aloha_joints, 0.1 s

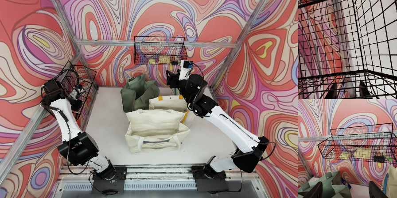R joints 39 85 91 -5 21 9, 399 -62 473, 95 30 1, 30 -94 -17, 67. L joints 35 92 101 -69 9 48, 327 503 275, 49 15 -86, -18 -95 -27, 30. Camera -119 80 886, 63 -2 -78, -1 -100 1
[0.612, 1.606, 1.770, -1.209, 0.155, 0.836, 0.33, 0.685, 1.481, 1.584, -0.092, 0.372, 0.161, 0.73]

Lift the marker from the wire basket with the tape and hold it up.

[0.615, 1.585, 1.748, -1.219, 0.165, 0.831, 0.32, 0.685, 1.481, 1.584, -0.092, 0.372, 0.161, 0.74]
